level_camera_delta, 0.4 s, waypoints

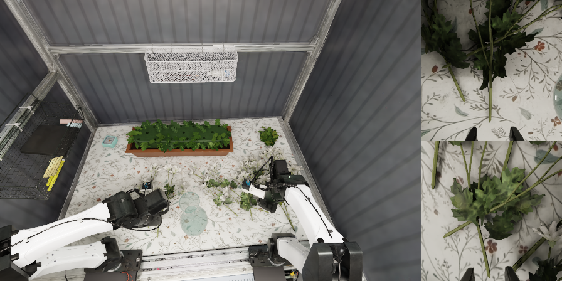R 222 794 315, -20 97 15, 43 -5 90, 23. L -207 767 244, 3 96 28, 100 -6 8, 24. Camera 880, 1 78 63, 100 -2 0

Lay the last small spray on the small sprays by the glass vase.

R496479489496498507501 L488504498500497506501
